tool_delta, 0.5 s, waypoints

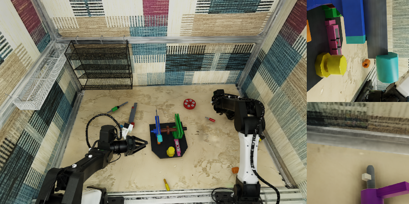R 517 855 645, 83 54 16, 18 3 -98, 51. L -54 742 375, 93 29 24, 31 -95 -6, 33. Camera 872, -1 76 65, 100 1 0

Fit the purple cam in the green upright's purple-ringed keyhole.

R499506507498503498501 L500500500500500500501
